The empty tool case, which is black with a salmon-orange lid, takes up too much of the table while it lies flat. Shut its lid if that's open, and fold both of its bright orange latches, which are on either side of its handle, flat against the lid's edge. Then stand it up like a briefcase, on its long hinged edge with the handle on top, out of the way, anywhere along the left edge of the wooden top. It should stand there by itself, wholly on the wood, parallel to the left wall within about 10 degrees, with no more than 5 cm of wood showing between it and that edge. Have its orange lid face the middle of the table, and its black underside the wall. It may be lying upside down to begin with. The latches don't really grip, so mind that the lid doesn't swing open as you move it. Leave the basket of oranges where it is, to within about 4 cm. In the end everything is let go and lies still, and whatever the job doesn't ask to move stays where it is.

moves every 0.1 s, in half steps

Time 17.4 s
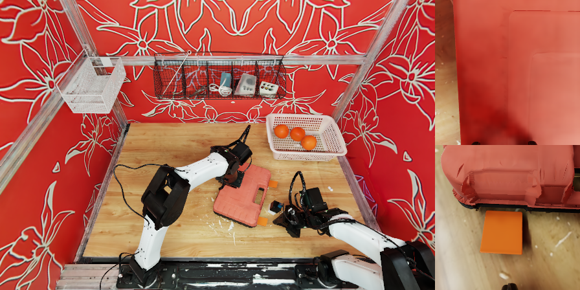C550 R556713324439577519533503594000 L516703365510597523593500462029

R468530494500510497500 L496506495
R466510518506512498500 L496506495
R469482536510512500500 L496508495
R472468536510512500500 L496506495
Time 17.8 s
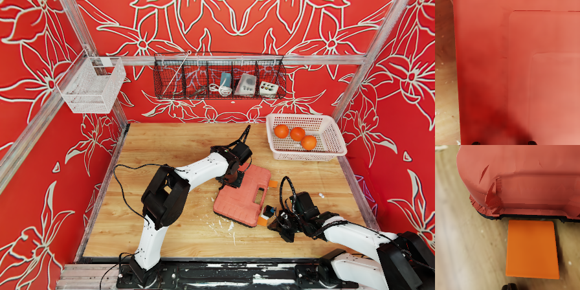C550 R551715322441579517534505594000 L516703365510597523593500462029

R469460538511510502500 L496506495
R467462532508508501500 L496508495
R468474527506508501500 L496506495
R466484525504508499500 L496506495
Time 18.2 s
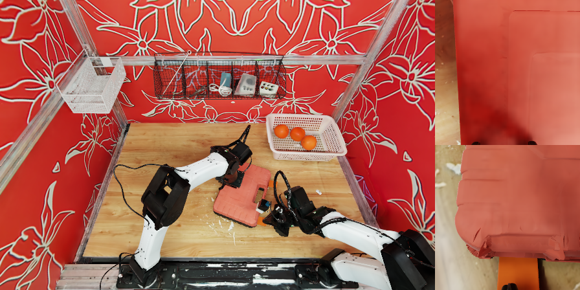C550 R546710326440578519535503594000 L516703365510597523593500462029

R477492522503508498500 L496506495
R486492521506508501500 L496508495
R491488522508508501500 L496508495
R494486519510506503500 L496506495
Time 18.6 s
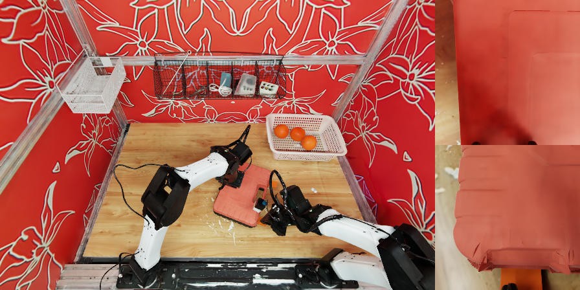C550 R545711326442579518536505593000 L516703365510597523593500462029

R496486518510504503500 L506478491
R496484518510504503500 L512450486
R496484515510504503500 L516436485
R501480512510502503500 L537434480503500500500
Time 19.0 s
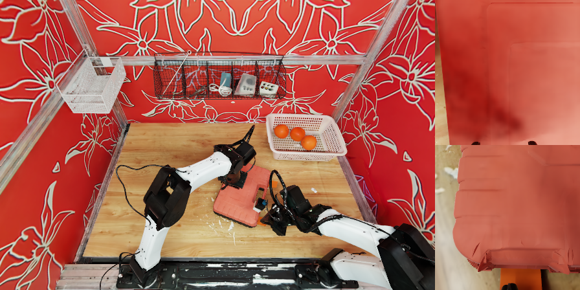C550 R545711326442579518536505593000 L518701362509597521592500461029

R507476510510502503500 L551444474
R512476509510502503500 L554458469506498501500
R517476492510500503500 L558474467506496501500
R519476476508498501500 L554478469508494501500
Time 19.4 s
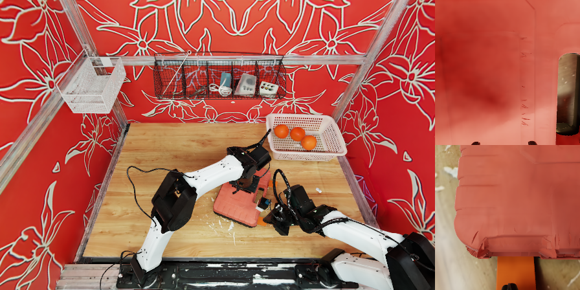C550 R547708326442579521537503593000 L530697354511597521591499458029

R521478464508496501500 L555478476510492500500
R519494466 L540476490509492498500
R516508455 L534474495509492498500
R512512453 L526474498509492498500
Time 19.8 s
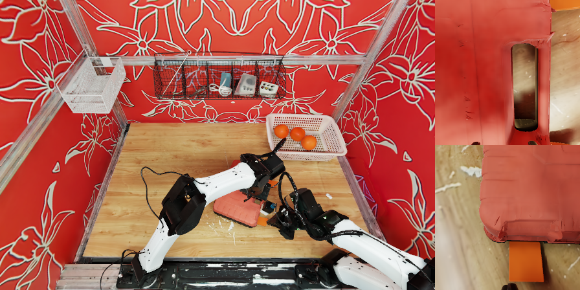C550 R549704321441577523536500593000 L539698348511597521591499458029

R508508454499502498500 L526474501510492500500
R506506461 L521474502510494500500
R508510471498508497500 L520474500509494498500
R509512478498508497500 L512472503509494498500
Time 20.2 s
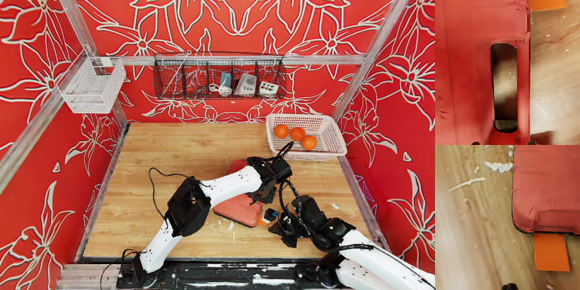C550 R549703315440577521534500594000 L543699346511597522591500459029

R510514483498508497500 L509472508509494498500
R508512484499508498500 L510472510509496498500
R506510485500508497500 L512472509509496498500
R505508486500506497500 L513472508509496498500
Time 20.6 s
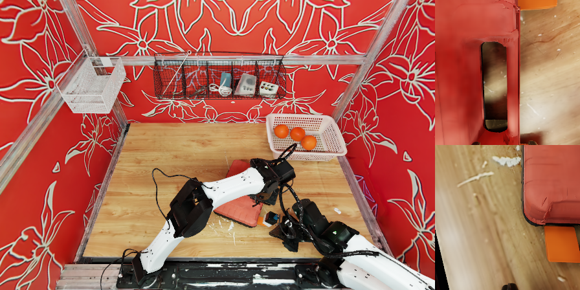C550 R549703311440577521535502594000 L545699345511597523592499460029

R505510494500506497500 L507472510509496498500
R507512500502508499500 L501472514509496498500
R505510504503506498500 L496472518507496500500
R504510505503506498500 L496472518507496500500
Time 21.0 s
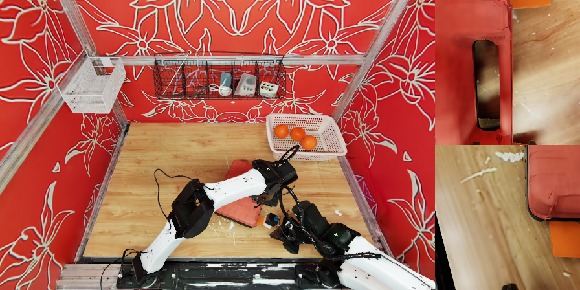C550 R550704310441578520536503593000 L546699344511597523592499460029

R501508504504504499500 L496472518507498500500
R501504504506504501500 L496472518509498498500
R500504507506504501500 L496474515507498500500
R499498508504504502500 L496480511
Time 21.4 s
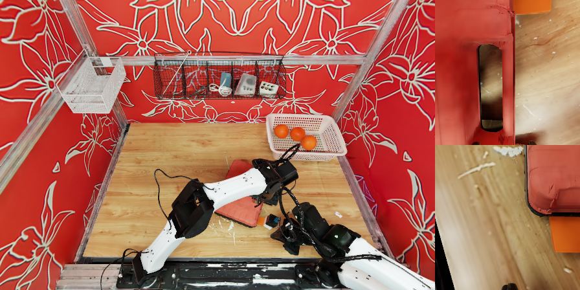C550 R551705310442578522537501593000 L546697345510596525592501461029

R496498508 L498482507
R496496505 L498490504
L498492501
L498492501
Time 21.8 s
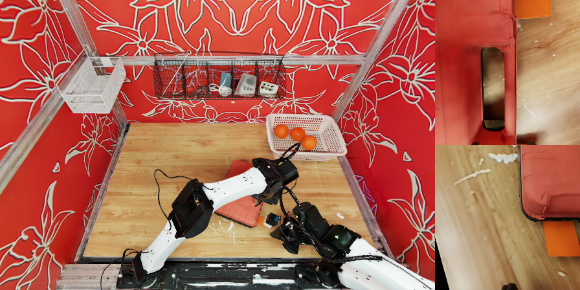C550 R550704311441577524538500592000 L546697345510596526592501461029

L501492502
L501492502
L501492502
L501494502
L501494502
L501494502
L501494502
L501494502
L501494502
L501494502
L500496500
hold
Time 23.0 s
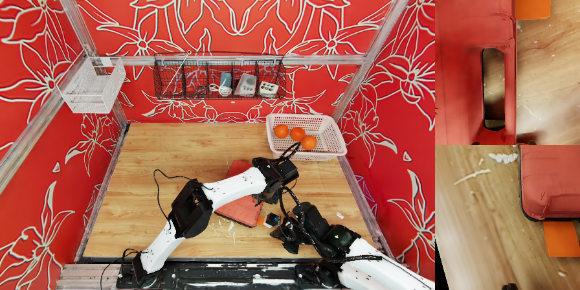C550 R550704311441577524538500592000 L546696345510596527592501461029

hold
hold
L500504500
L500504500
R508510517 L475504516
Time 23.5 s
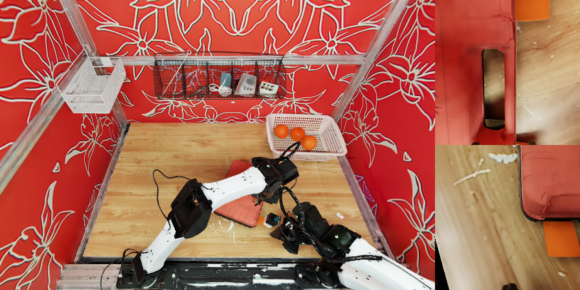C550 R550704311441577524538501592000 L546695346511596527592501461029

R518520534 L450504530
R518522541 L441504535496500501500
R515522544505494504500 L437502540
R509518546509490506500 L442504539494504499500
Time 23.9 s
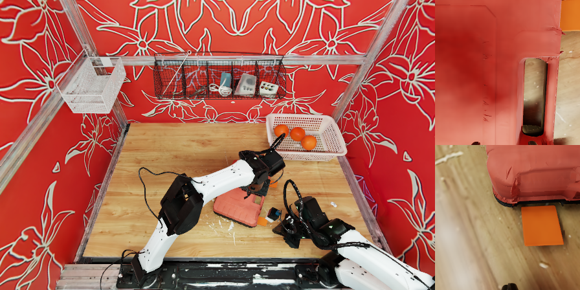C550 R555709317444580523542504591000 L536694353509596526593501463029

R506514545509490506500 L448510527496506501500
R497518540512490506500 L446510531496506501500
R488522534512490506500 L441510532496508501500
R487518532513492508500 L448510527494508499500
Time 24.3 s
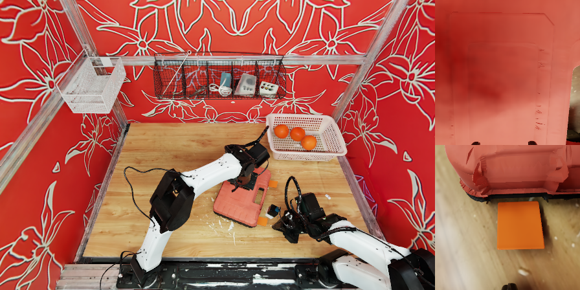C550 R556715322444580521540504592000 L525695359509597525593501463029

R489508526510496507500 L454520525494506499500
R492496519509498506500 L468530517494506499500
R492490513509498506500 L477536510496506501500
R495492506505498504500 L483534508496506501500
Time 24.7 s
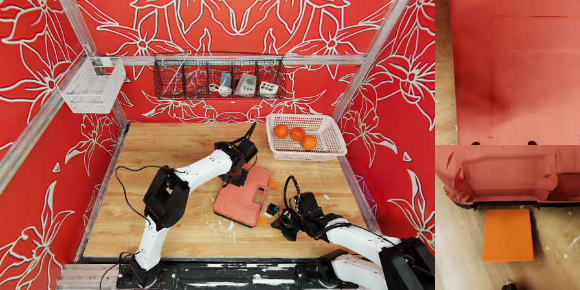C550 R555716324443579523539502592000 L518697363508597523593501462029

R497496502 L491526504496506498500
R497496500 L497526502
L500528497
L502530493
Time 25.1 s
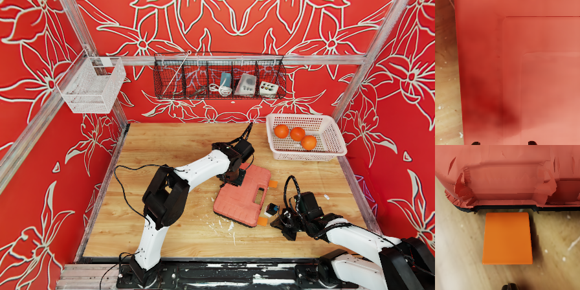C550 R555715324442578523539501592000 L517700364509597523592501461029

L505530494
L504532495
L504532495
L502530493
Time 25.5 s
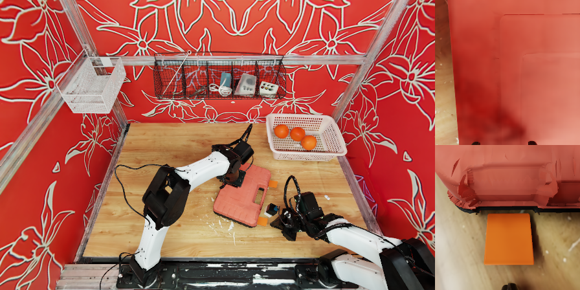C550 R554715324442578523538501592000 L517702364510597523592500460029

L502526493
L502522493
L502522493
L501522492
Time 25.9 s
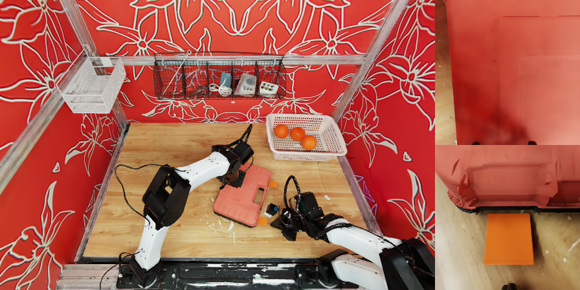C550 R554715324442578523538501592000 L517702365510597524592500460029

L501522492
L500520493
L501518494
L499516496
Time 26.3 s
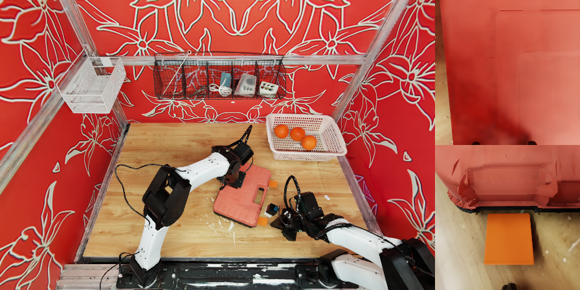C550 R554715324442578523538501592000 L517703364511597522592499460029

L499514496
L499512498
L499512498
L499512498
L499510498
R500506500 L499510498
R500510500 L499510498
R501514502 L499510498
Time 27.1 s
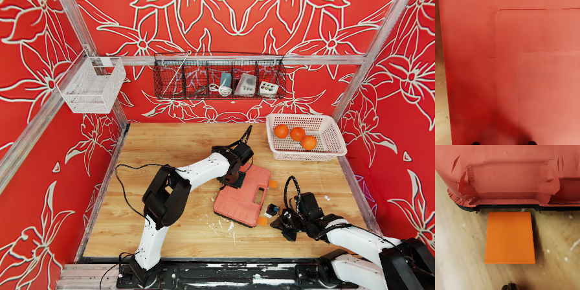C550 R555716324442578523538501592000 L517703364511597522592499460029

R500516503 L499510498
R500516503 L499510498
R498514504 L499510498
R500500500 L499510498
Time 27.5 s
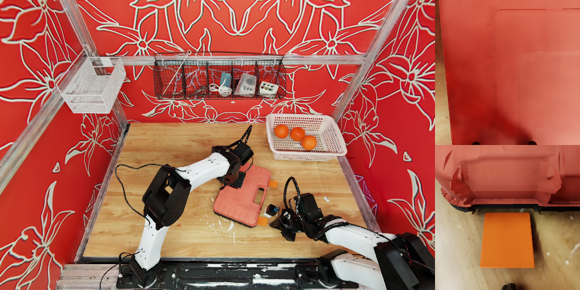C550 R554717325441577524538501592000 L517703364511597522592499460029

R500500500500500500500 L499510498
L499510498
L499510498
L499510498
R493504500496500498500 L499512498
R482504503495500496500 L499514498
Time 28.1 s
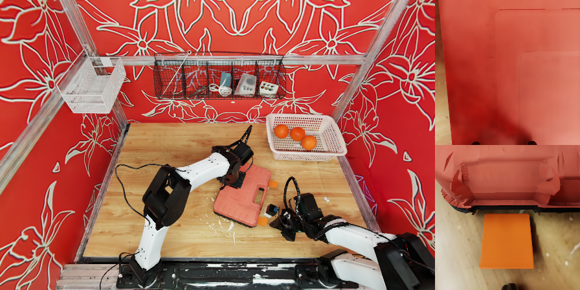C550 R554717325440577524538501592000 L517703364511597522592499460029

R476502508 L499514498
R471500514 L499514498
R476496518499504496500 L499514498
R479490518499506496500 L500514497
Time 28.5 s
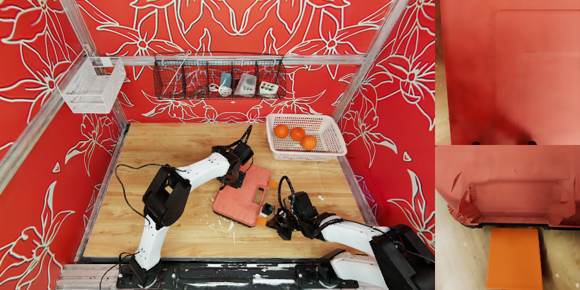C550 R550717325441578521537503593000 L517703364510597523592500460029

R480480520500506497500 L499514496
R480470520 L498514494
R474462522 L498514494
R469456526505502504500 L498514494
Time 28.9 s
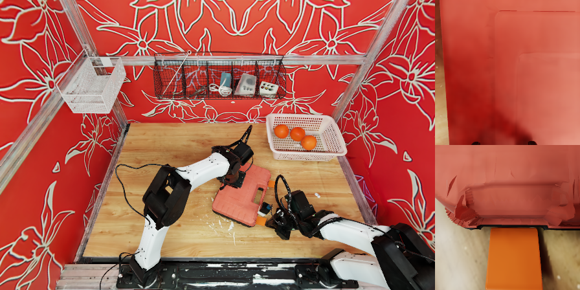C550 R550717325444581520539504592000 L517703365510597524592500460029

R462452529508500504500 L498514494
R455452534510500507500 L498514494
R452454536512500509500 L498514491
R452458539513500510500 L500514490
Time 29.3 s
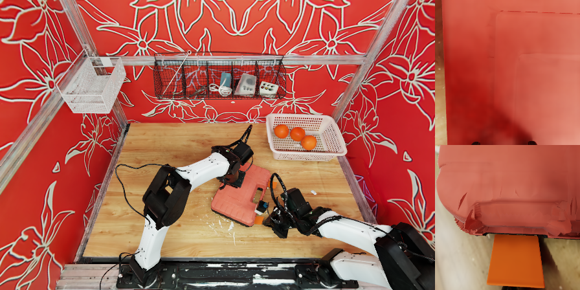C550 R547714325445582519539505592000 L517703365510596524592500460029

R459464538512500509500 L500514490
R468470534512500509500 L500514490
R505474534510502507500 L500514490
R535476534509502506500 L500514490
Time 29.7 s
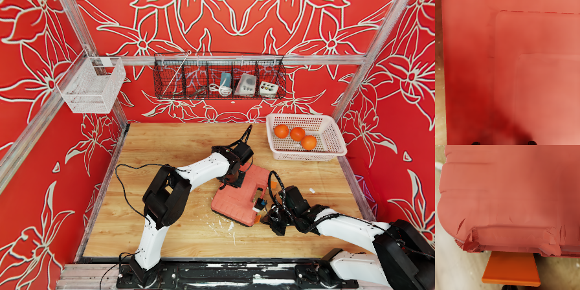C550 R546713328444580520539504592000 L517703365510596524592500460029

R553478550509500506500 L500514490
R556486555507494502500 L500514490
R532490539504490502500 L500514490
R524496542502486503500 L500514490
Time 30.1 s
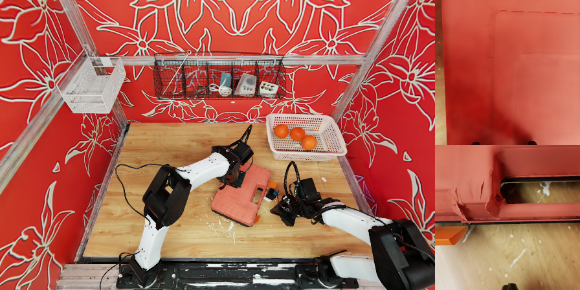C550 R556711336444579526544502590000 L517703365510596524592500460029

R526498548502486503500 L500514490
R528498551501490502500 L500514490
R532498559504492502500 L500514490
R532498559502490503500 L499514488
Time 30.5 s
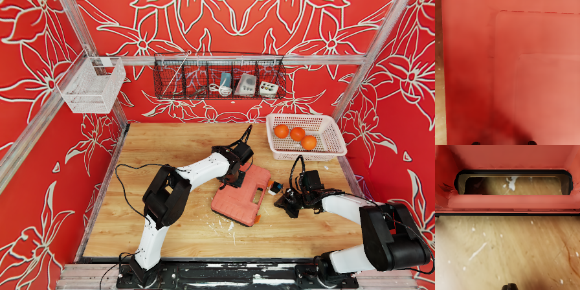C550 R562712345443579525542502591000 L517703365510596524592500460029

R536502561500492503500 L500514490
R535506564500492503500 L500514490
R528508557500490503500 L500514490
R523510550500490503500 L500514490
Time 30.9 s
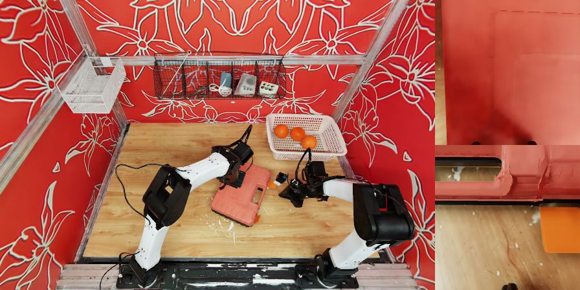C550 R568714355443578525542501591000 L517703365510596524592500460029

R517508540500492503500 L500514490
R508504524498494504500 L500514490
R503506520497494502500 L500514490
R500508520497496502500 L499514488
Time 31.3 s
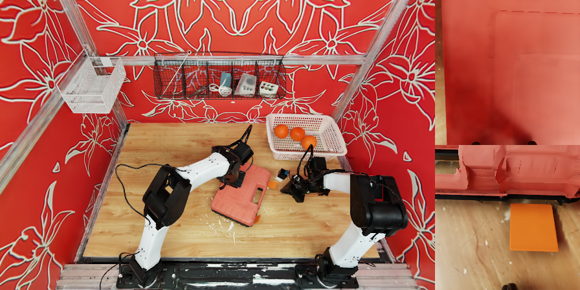C550 R571715361443578525540500592000 L517703365510596524592500460029

R500510520 L499514488
R500510517 L500514490
R502508519 L500514490
R501506522 L500514490
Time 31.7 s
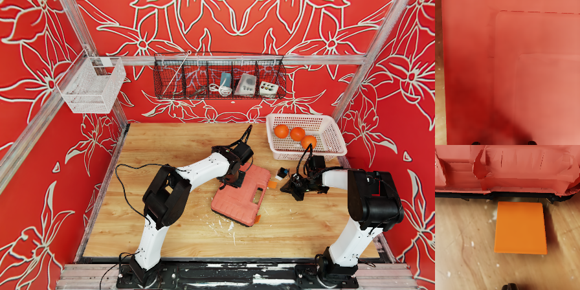C550 R572717364443579524539501592000 L517703365510596524592500460029

R501506522 L500514490
R500506520 L500514490
R498504514 L500514490
R498504507 L500514490
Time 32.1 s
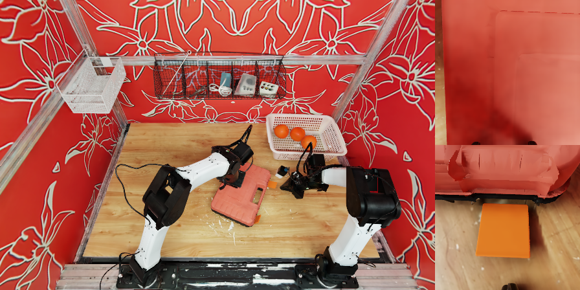C550 R572717366443578524539501592000 L517703365510596524592500460029

R498504504 L500514490
R498504504 L500514490
R498504504 L500514490
R498504504 L500514490
R498504501 L500514490
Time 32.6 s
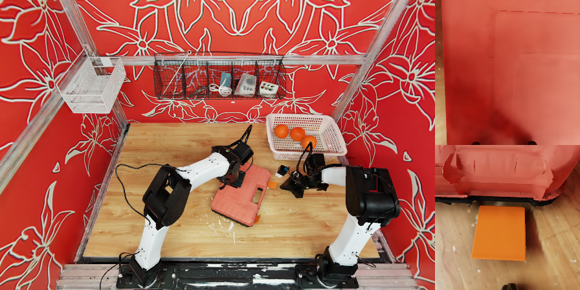C550 R572717367442578524539501592000 L517703365510596524592500460029

R499504498 L499514488
R499504496 L500514490
R499504496 L500514490
R499504496 L500514490
R499504496 L500514490
R499504496 L500514490
R499504496 L500514490
R499502496 L499514488
R499502496 L500514490
R500502497 L500514490
L500514490
R486502495497506500500 L500518490
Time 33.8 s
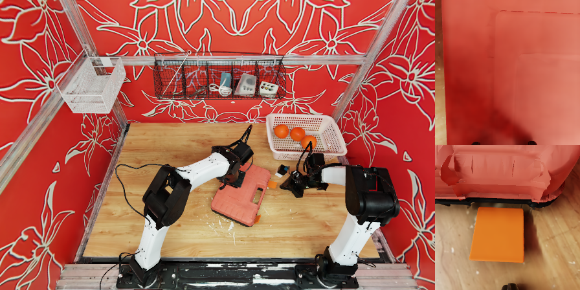C550 R572717367441577524539501592000 L517703365510596524592500460029

R472502493497510500500 L500522490
R468502497497510500500 L500522490
R466504501499508498500 L500522490
R477496502500506497500 L499522488
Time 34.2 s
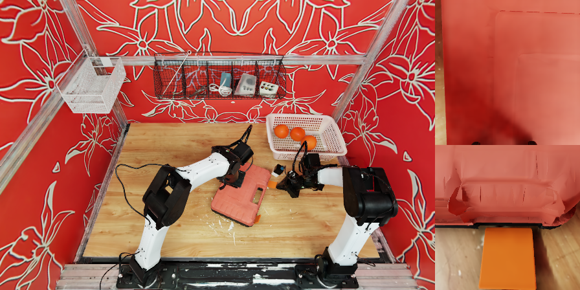C550 R568717367441577524542504591000 L517703365510596524592500460029

R485488504500506497500 L500522490
R482478506 L499522488
R476470508 L499522488
R468462511 L500522490
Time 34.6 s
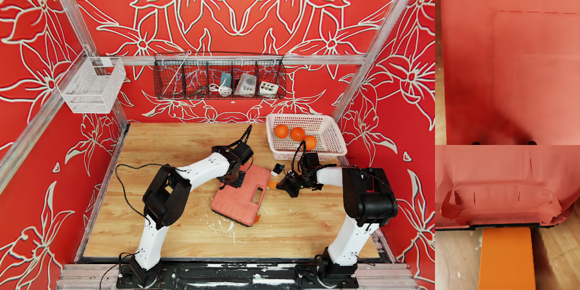C550 R568717367444580524545505589000 L517703365510596524592500460029

R464454515506498501500 L499522488
R454450519508496504500 L499522488
R447446522510496507500 L499522488
R440444527514494512500 L499522488
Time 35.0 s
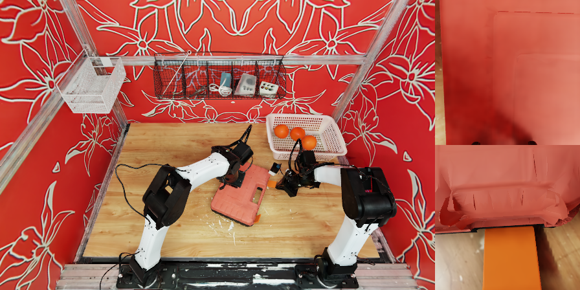C550 R567717367449584521547506588000 L517703365510596525592501460029

R436444531516492515500 L500522487
R441444532519492516500 L500522487
R444444532519492518500 L500522487494500502500
R450446530519492518500 L502522486493500500500
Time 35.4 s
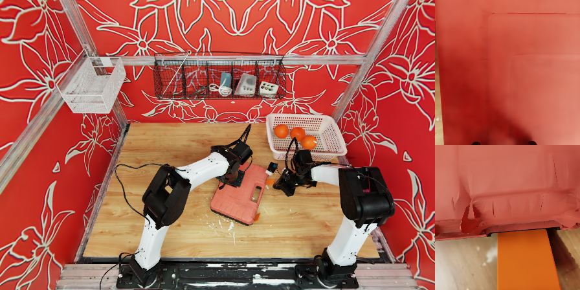C550 R564717367450584520546507588000 L516703366509596525592501461029

R454446532520492517500 L502522486493500500500
R477448512520494517500 L502522486493500500500
R502448493519494516500 L502522486493500500500
R504450465520496513500 L502522486493500500500
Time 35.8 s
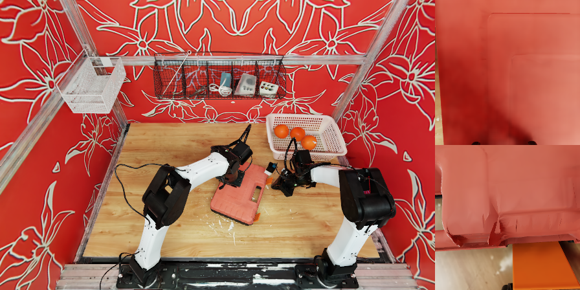C550 R563715365446582520544507589000 L516703366509596525592501461029

R498454444517496510500 L502522486493500500500
R484460432516496508500 L502522486493500500500
R472464433518498507500 L502522486493500500500
R472470456515498506500 L502522486493500500500
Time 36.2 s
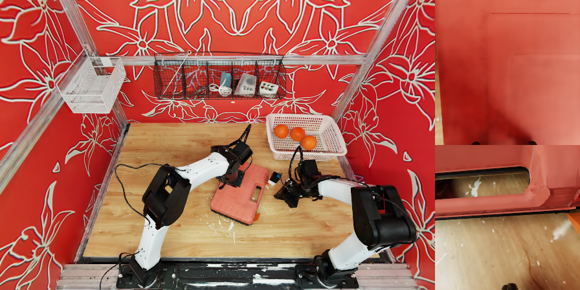C550 R562712351445581520543507590000 L516703366509596525592501461029

R469470458515500506500 L502522486493500500500
R473474458514502505500 L502522486493500500500
R474478452514502505500 L502522486493500500500
R470478450514504502500 L502522486493500500500
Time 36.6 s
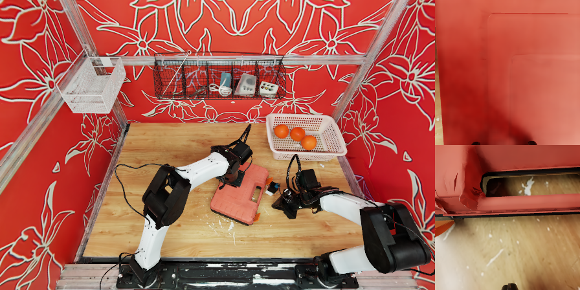C550 R558711342443580519541507591000 L516703366509596525592501461029

R470480457514506502500 L502522486493500500500
R470482457512506503500 L502522486493500500500
R479482478512508503500 L502522486493500500500
R482484489512508503500 L502522486493500500500
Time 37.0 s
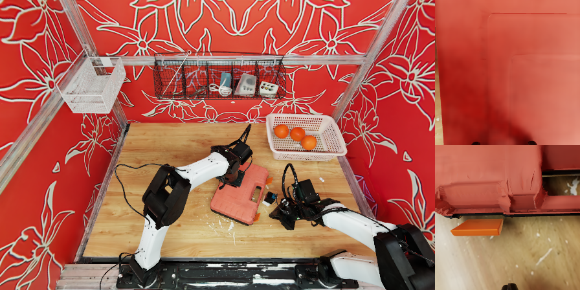C550 R553710331443580519540506591000 L516703366509596525592501461029

R482484493512508503500 L502522486493500500500
R481486492512508503500 L502522486493500500500
R484484495514508505500 L502522486493500500500
R486484501514508505500 L502522486493500500500
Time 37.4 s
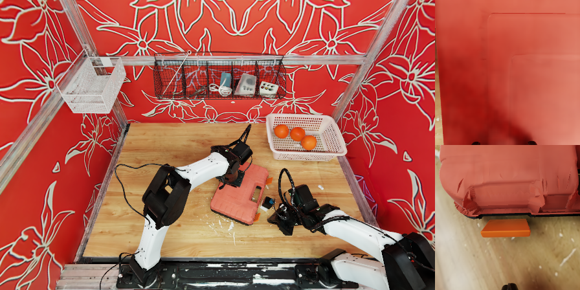C550 R551711327444581520541506591000 L516703366509596525592501461028

R486484505514506505500 L502522486493500500500
R485482506514506505500 L502522486493500500500
R485482506514506505500 L502522486493500500500
R486482505514506505500 L502522486493500500500
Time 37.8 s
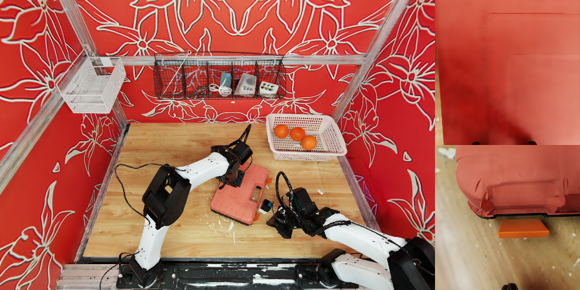C550 R550711324445581520541506591000 L516703366509596525592501461028

R490482510513506508500 L502522486493500500500
R491484514513506508500 L502522486493500500500
R493484518513504508500 L502522486493500500500
R492482519515504506500 L502522486493500500500
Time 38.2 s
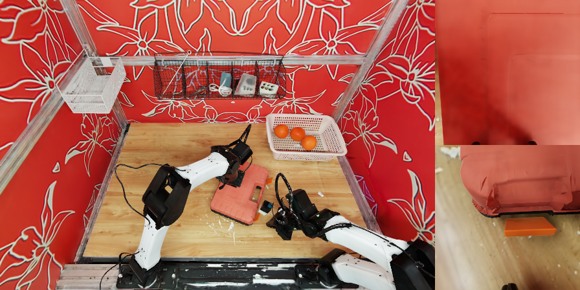C550 R550711323445581520542506590000 L516703366509596525592501461028

R492482519515502506500 L502522486493500500500
R492480519515502506500 L502522486493500500500
R490482517512502506500 L502522486493500500500
R494488512508502504500 L502522486493500500500
